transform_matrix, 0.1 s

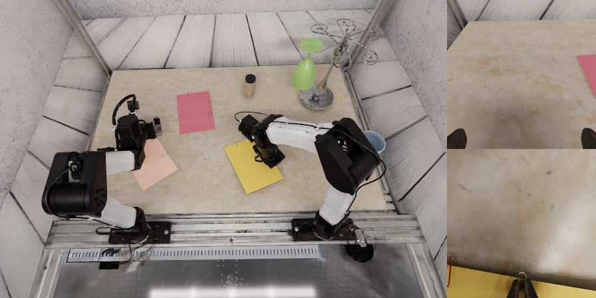R 254 -158 23, 11 -26 -96, -84 -54 5, 7. L 400 327 90, 89 13 -43, 12 -99 -6, 95. Camera -122 9 825, 47 1 -88, -1 -100 -2
right matrix: 0.531 -0.840 0.107 0.254 -0.801 -0.539 -0.259 -0.158 0.275 0.052 -0.960 0.023; gripper: 0.007
left matrix: 0.435 0.118 0.893 0.400 0.000 -0.991 0.132 0.327 0.900 -0.058 -0.431 0.090; gripper: 0.095

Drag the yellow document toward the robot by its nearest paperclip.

right matrix: 0.533 -0.836 0.130 0.256 -0.806 -0.548 -0.224 -0.154 0.258 0.014 -0.966 0.018; gripper: 0.002
left matrix: 0.435 0.118 0.893 0.400 0.000 -0.991 0.132 0.327 0.901 -0.058 -0.431 0.090
